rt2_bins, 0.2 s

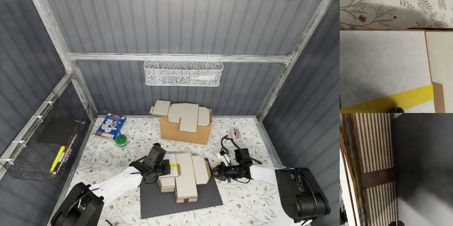R 303 -127 55, 13 83 -54, -2 -54 -84, 0. L 307 98 96, 47 -37 -80, 0 -91 43, 0. Camera -84 62 902, 69 3 -72, 4 -100 0

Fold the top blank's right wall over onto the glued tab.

0 126 138 133 127 128 127 255 128 128 128 128 128 128 255
